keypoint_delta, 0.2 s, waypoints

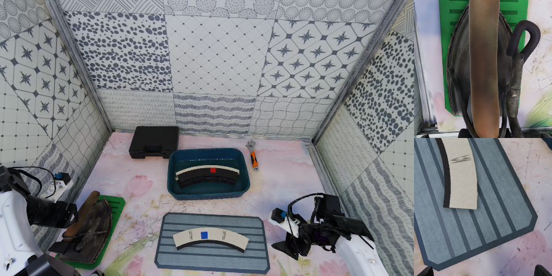R 253 702 231, -56 79 24, 41 1 91, 79. L -431 627 252, 4 98 22, 100 -2 -9, 78. Camera 820, 2 72 69, 100 -2 0

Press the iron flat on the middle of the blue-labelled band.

R500500500502500504498500496 L500501500505501499496500500
